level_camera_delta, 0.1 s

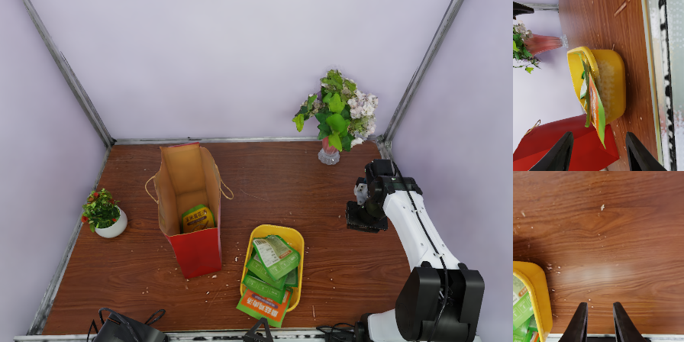R 274 748 391, -10 98 15, 99 12 -12, 27. L 5 788 133, 22 44 87, -19 89 -41, 55. Camera 886, -1 78 62, 100 1 0

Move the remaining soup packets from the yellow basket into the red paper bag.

R501500500500500499501 L502500509500500500501
